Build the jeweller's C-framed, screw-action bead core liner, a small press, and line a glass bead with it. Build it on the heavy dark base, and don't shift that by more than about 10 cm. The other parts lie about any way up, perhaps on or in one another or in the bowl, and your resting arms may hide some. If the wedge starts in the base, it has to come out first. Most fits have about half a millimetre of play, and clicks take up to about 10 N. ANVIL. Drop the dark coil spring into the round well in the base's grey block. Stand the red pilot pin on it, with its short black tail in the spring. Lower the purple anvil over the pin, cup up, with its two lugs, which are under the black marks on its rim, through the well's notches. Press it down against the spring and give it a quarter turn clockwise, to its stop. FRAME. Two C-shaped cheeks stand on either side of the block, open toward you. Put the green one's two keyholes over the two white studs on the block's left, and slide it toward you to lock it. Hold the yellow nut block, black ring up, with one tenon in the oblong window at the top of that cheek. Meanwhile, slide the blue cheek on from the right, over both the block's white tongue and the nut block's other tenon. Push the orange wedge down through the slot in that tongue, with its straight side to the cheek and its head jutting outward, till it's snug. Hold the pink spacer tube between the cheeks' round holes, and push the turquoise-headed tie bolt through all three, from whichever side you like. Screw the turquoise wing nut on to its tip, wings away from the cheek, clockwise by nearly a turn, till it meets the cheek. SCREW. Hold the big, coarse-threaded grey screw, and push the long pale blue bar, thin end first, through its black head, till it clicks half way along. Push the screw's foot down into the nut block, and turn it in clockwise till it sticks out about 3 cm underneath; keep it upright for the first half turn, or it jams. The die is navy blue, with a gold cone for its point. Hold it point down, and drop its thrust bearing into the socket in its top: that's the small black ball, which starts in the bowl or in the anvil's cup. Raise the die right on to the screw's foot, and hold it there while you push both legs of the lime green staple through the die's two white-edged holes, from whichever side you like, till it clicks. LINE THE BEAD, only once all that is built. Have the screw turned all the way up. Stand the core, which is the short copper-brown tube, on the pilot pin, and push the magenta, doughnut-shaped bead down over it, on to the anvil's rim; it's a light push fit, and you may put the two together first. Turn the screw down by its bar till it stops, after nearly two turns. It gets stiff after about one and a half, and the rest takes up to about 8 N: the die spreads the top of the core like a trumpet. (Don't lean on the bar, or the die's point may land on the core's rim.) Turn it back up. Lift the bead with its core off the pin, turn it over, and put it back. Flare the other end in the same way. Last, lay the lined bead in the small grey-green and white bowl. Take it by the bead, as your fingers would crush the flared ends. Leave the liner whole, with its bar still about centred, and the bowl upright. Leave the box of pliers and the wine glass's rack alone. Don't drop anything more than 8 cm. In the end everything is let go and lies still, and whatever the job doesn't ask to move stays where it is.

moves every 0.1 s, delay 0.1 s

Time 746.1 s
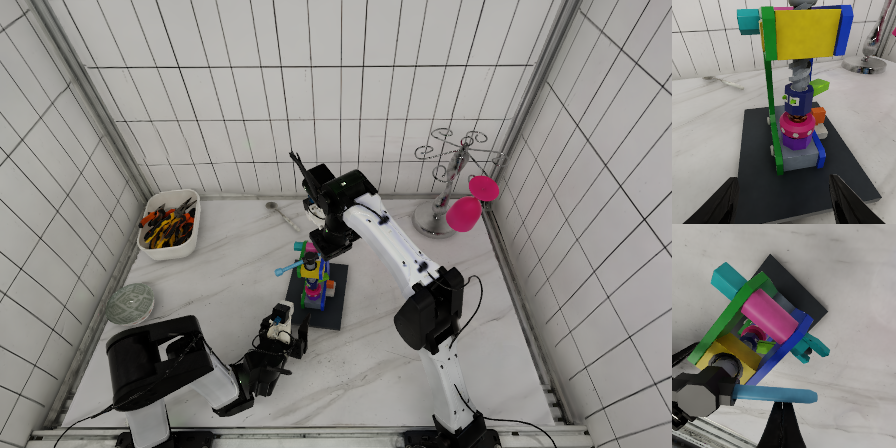C550 R493675373490598515583500555000 L470705354529520594596499471063

R500499498
R500498498
R500497499
R499498499
R499498499
R499498499
R499497499
R499497499
R500497500
R499497500
R499497501
R499497501
R499498501
hold
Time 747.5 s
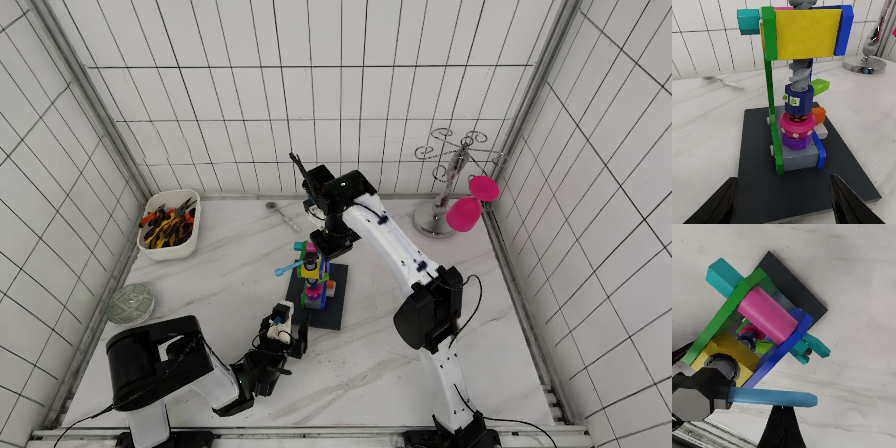C550 R493676373491598515583500556000 L470705354529520594596499471063

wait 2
R493503512502500501500
R486506526504500503500
R487507525504500503500
R480510526506499504500
R473507526510498506500
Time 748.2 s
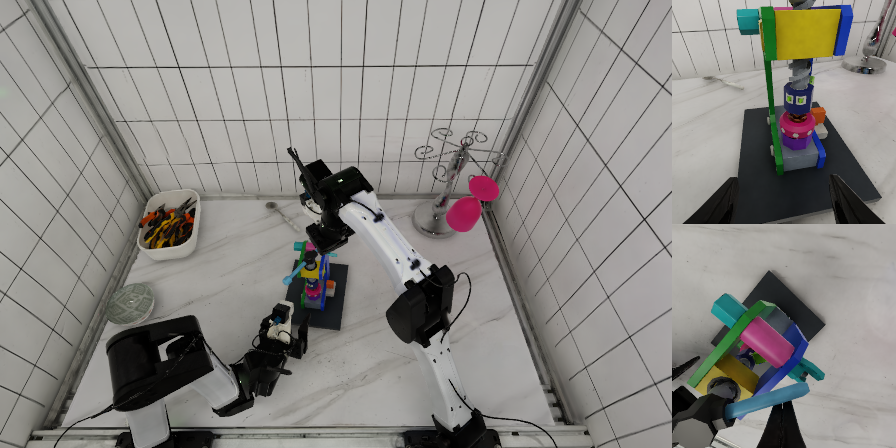C550 R491676378489598518583500555000 L470705354529520594596499471063

R472502525511498507500
R464499521512496509500
R455497514512494509500
R458498509510494507500
R456499499508492506500
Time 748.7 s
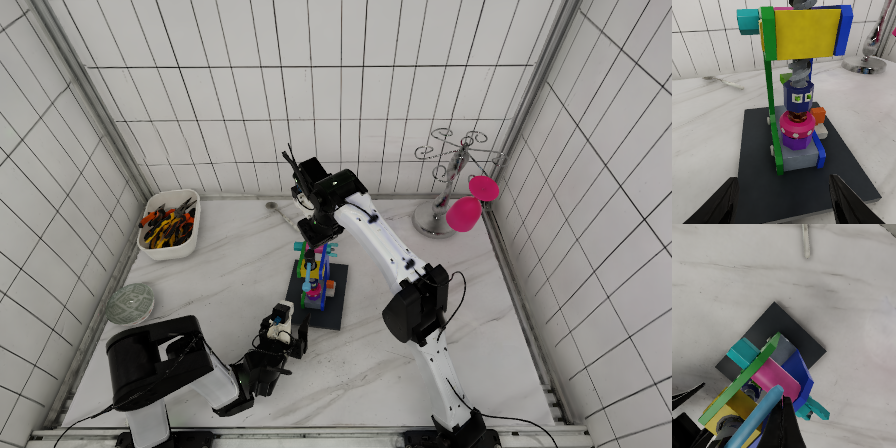C550 R482675384481594528582500558000 L470705354529520594596499471063

R456499492507491505500
R464499492505493504500
R467501482503492502500
R470502474500492500500
R476503477500493500500
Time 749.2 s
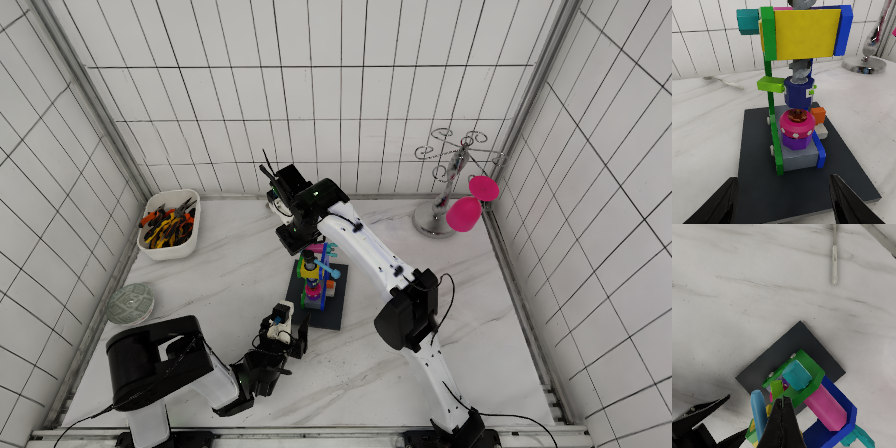C550 R470675381474591531576499565000 L470705354529520594596499471063

R484503467496492497500
R493505460492493493500
R499505464492494493500
R508503459491495491500
R517503458489496489500
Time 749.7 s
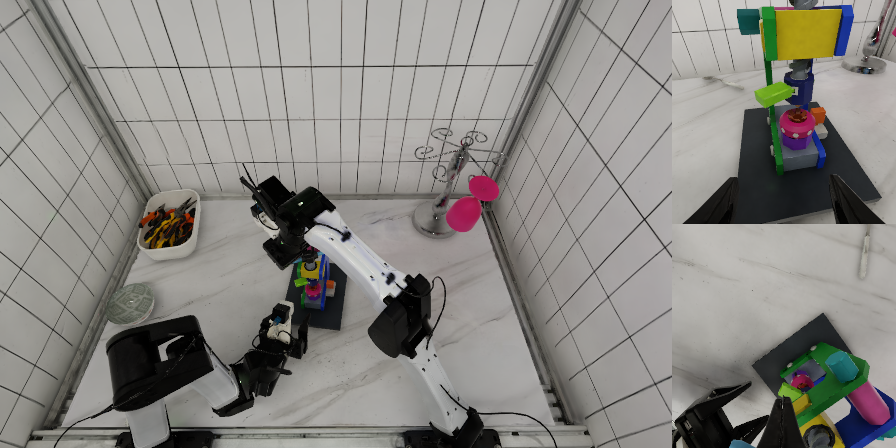C550 R465675371476594525571499571000 L470705354529520594596499471063

R519502463490497490500
R529499463490499490500
R537497465491500491500
R533496471493501493500
R538495480494503495500
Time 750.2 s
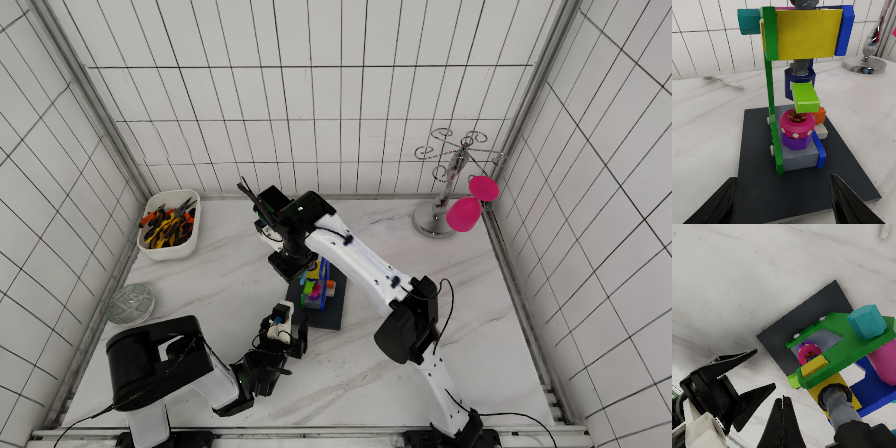C550 R472676361484597516569499572000 L470705354529520594596499471063

R540496490496506496500
R535497495497506497500
R534494507499508499500
R534493515500510500500
R528495513500508500500
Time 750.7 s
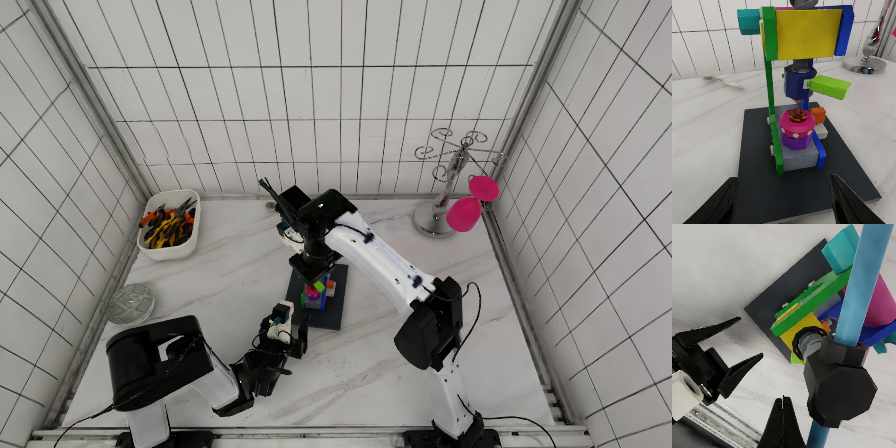C550 R484675359489599512574500567000 L470705354529520594596499471063

R525494520502509501500
R522494527504509501500
R517494524504507501500
R508494533506507502500
R498498539506505502500
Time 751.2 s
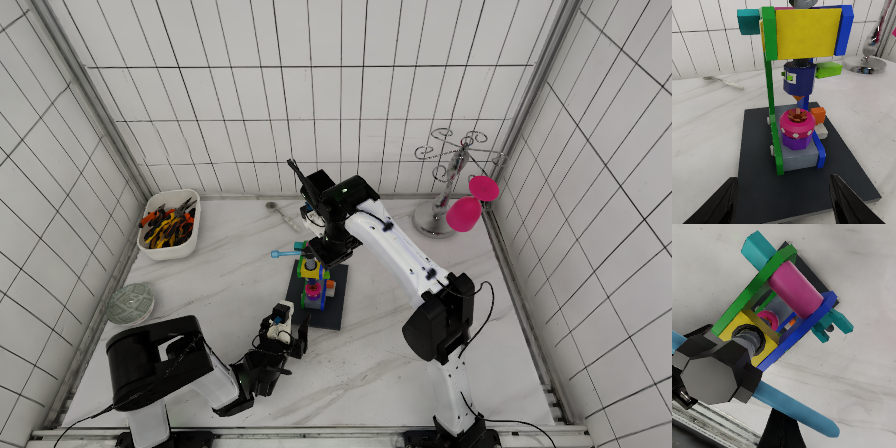C550 R493672367488598515581501558000 L470705354529520594596499471063

R495503533504504501500
R488505532507502503500
R482502531509501505500
R481499528510500505500
R472496529513498508500
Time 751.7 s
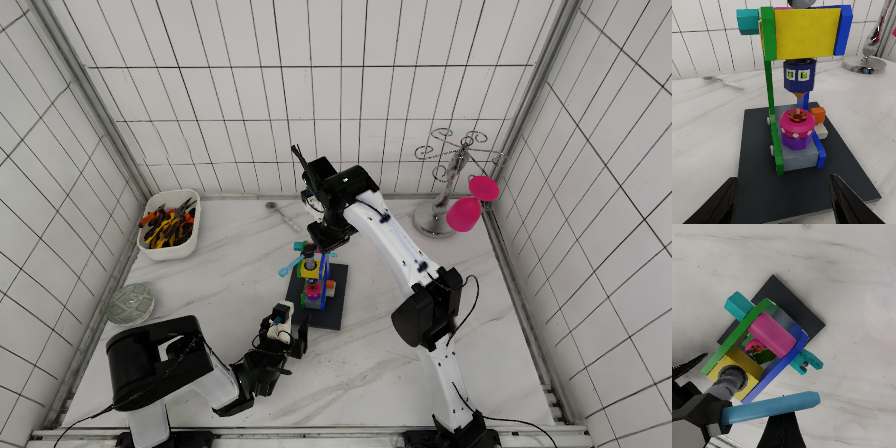C550 R490672378484596522583501556000 L470705354529520594596499471063

R467495525514497508500
R471495521512498507500
R470496514510497506500
R468498509508496505500
R474500507506496504500
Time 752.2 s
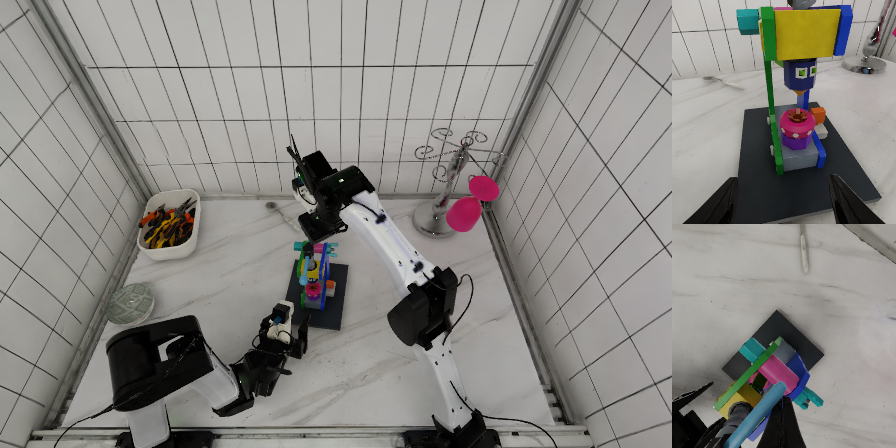C550 R483669384477592532582501557000 L470705354529520594596499471063

R474500505506496503500
R476499503505497503500
R476499502505496503500
R479500502504497503500
R482500501504497503500
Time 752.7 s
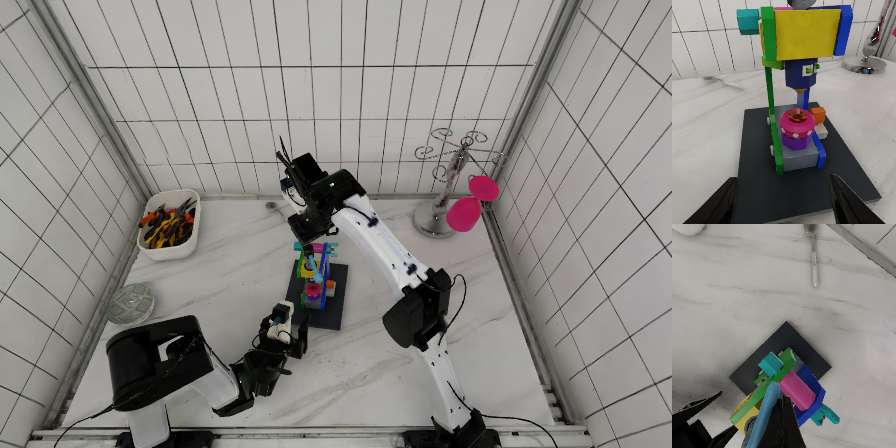C550 R477669384473590535580501560000 L470705354529520594596499471063

R483501501504497502500
R482502499503497502500
R482501497503497502500
R482501496503497502500
R485502497503497502500
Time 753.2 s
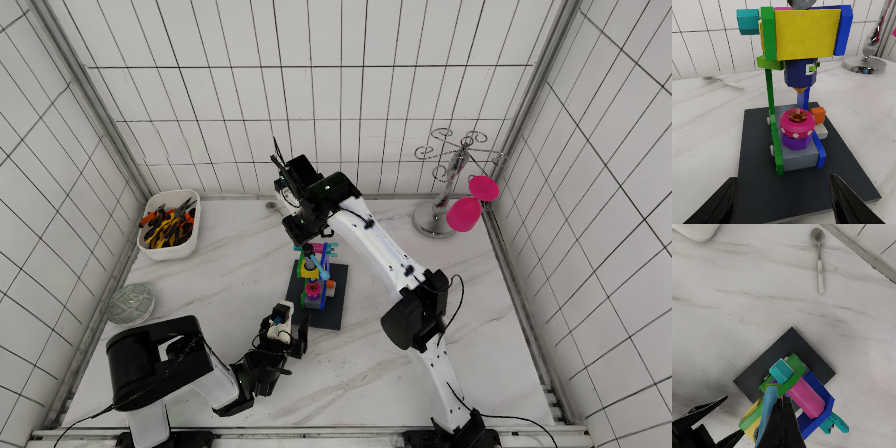C550 R474669384471589536578500562000 L470705354529520594596499471063

R488501498502498502500
R490498498502498502500
R490495498503498502500
R490495497503498502500
R490495497503498502500
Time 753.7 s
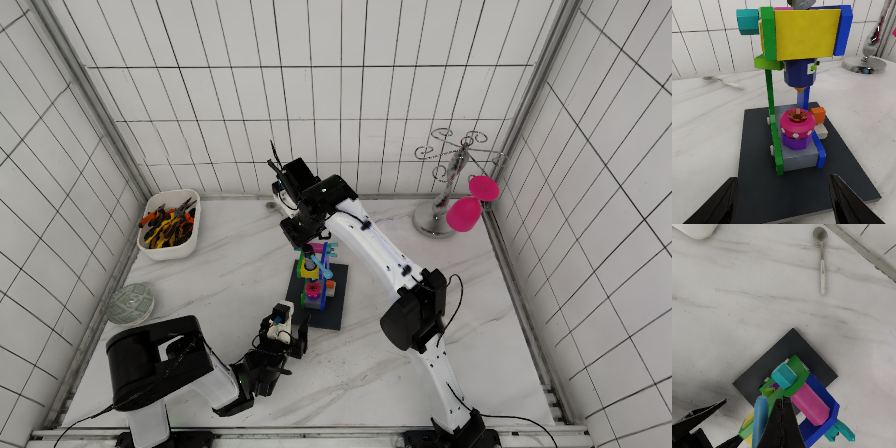C550 R473670384471589536578500563000 L470705354529520594596499471063

R492495497502499502500
R494495497
R497495497
R499496498
R500497499
